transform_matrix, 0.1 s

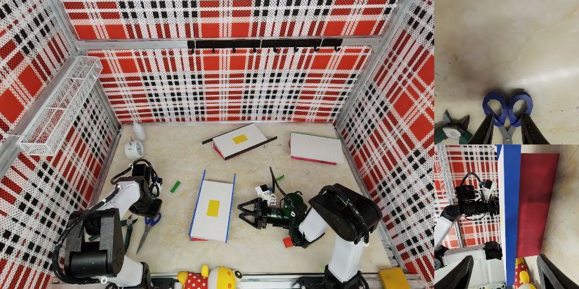R 229 -27 91, 19 97 -13, -4 -13 -99, 70. L 252 315 37, 7 0 -100, -26 -97 -2, 29. Camera -112 57 890, 63 0 -77, -1 -100 -1
right matrix: 0.982 -0.037 0.186 0.229 -0.189 -0.128 0.973 -0.027 -0.012 -0.991 -0.133 0.091; gripper: 0.070
left matrix: 0.964 -0.257 0.072 0.252 -0.257 -0.966 0.001 0.315 0.069 -0.019 -0.997 0.037; gripper: 0.029

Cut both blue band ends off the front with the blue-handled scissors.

right matrix: 0.984 -0.044 0.172 0.229 -0.176 -0.131 0.976 -0.024 -0.020 -0.990 -0.137 0.089; gripper: 0.071
left matrix: 0.963 -0.258 0.073 0.252 -0.258 -0.966 0.000 0.315 0.070 -0.019 -0.997 0.037
